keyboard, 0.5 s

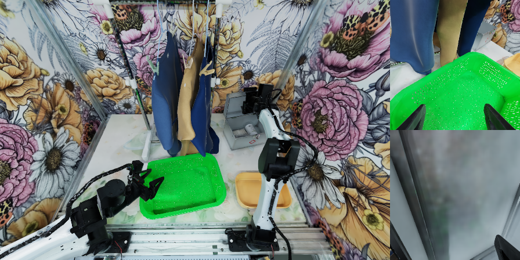R 272 552 703, -23 44 87, 7 90 -43, 93. L -161 601 269, 59 34 74, 81 -17 -56, 71. Camera 795, 0 76 65, 100 0 0

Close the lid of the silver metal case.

R> a1 f4 w2 i13 q1 j4
